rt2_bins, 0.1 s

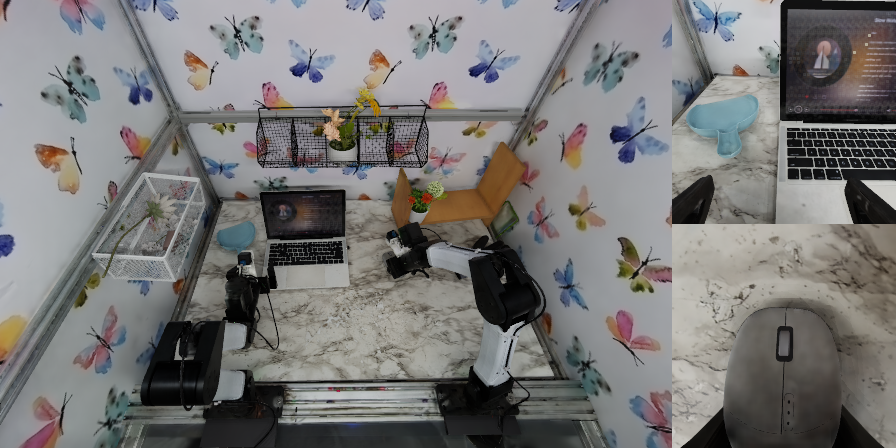R 405 -156 20, 36 17 -92, 43 -90 0, 61. L 354 312 120, 97 4 -25, 4 -100 0, 93. Camera -119 65 884, 64 -1 -77, -1 -100 0

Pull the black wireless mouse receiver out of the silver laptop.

0 126 129 128 128 128 114 117 128 128 128 128 128 128 0
